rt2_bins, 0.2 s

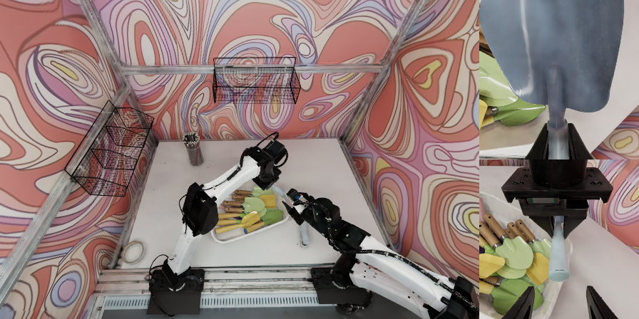R 245 -128 189, 79 46 -41, 60 -72 34, 53. L 335 -62 162, 21 -25 -95, 61 -73 32, 20. Camera -122 64 892, 63 0 -78, -1 -100 -1

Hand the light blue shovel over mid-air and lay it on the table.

0 128 128 128 128 128 128 111 128 128 128 128 128 128 255
